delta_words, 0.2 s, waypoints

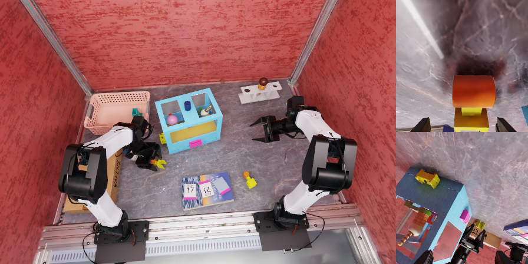R 219 760 465, -73 65 20, 14 43 -89, 52. L -198 849 369, 37 92 -11, 24 2 97, 55. Camera 887, -2 85 53, 100 2 0

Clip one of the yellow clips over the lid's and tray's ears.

R down 1 tipaway 0 open 1 L right 8 down 9 away 4 tipaway 2 open 1
